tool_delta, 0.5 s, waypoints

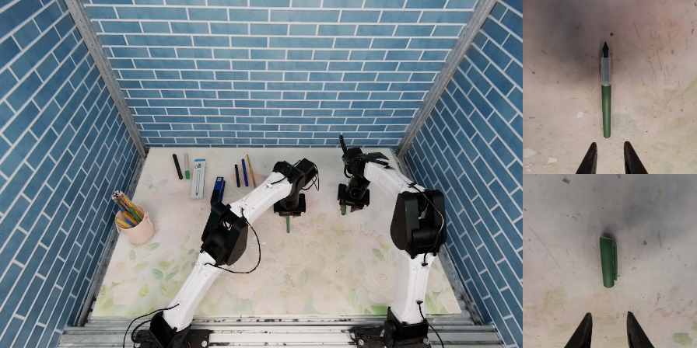R 321 828 533, 0 100 0, 97 0 -25, 29. L 110 819 498, 10 99 8, 99 -9 -4, 23. Camera 888, 1 77 64, 100 -1 0

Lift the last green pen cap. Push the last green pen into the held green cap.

R513500512500500498501 L510496517501498501499
